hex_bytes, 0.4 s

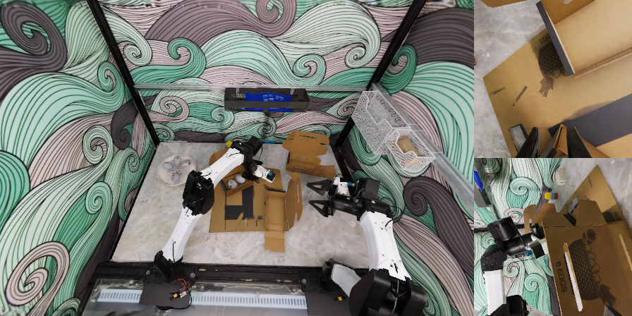R 282 659 384, -75 37 54, 27 93 -26, 92. L 101 781 541, 43 90 0, -52 25 -82, 27. Camera 882, -1 76 65, 100 1 0

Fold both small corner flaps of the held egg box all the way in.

7FE7FD7FE7FF7FE7EC0008C585E8537FC91E607B45
